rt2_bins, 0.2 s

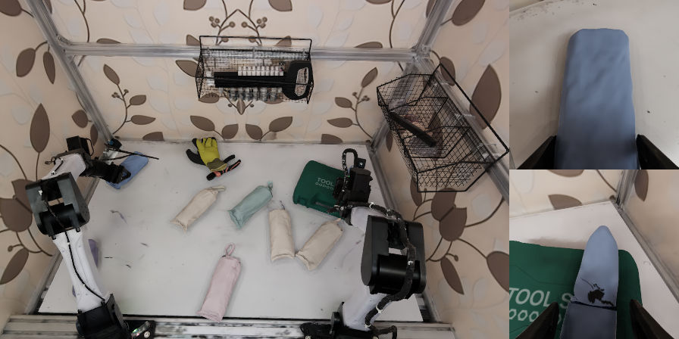R 449 -390 98, 79 -25 -55, -30 -95 0, 65. L 542 458 35, 53 -27 -80, -42 -91 2, 70. Camera -142 -67 885, 64 1 -77, 2 -100 0

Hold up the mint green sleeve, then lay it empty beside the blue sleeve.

0 127 134 148 128 125 140 84 123 116 147 129 129 126 71
